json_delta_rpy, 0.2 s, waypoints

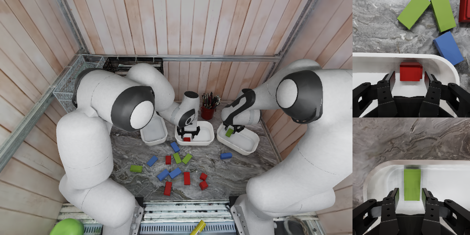R 444 -301 50, 0 1 -100, -60 -80 -1, 39. L 388 -21 60, -9 0 -100, 0 100 0, 50. Camera -125 58 879, 63 -1 -77, -1 -100 0

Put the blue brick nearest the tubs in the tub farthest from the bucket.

{"right": {"position": {"x": -7.2, "y": -0.5, "z": 56.4}, "rotation": {"roll": -0.4, "pitch": 0.1, "yaw": 0.0}, "grip": 0.52}, "left": {"position": {"x": -21.1, "y": 21.5, "z": 40.6}, "rotation": {"roll": -1.5, "pitch": -4.8, "yaw": 3.9}, "grip": 0.60}}
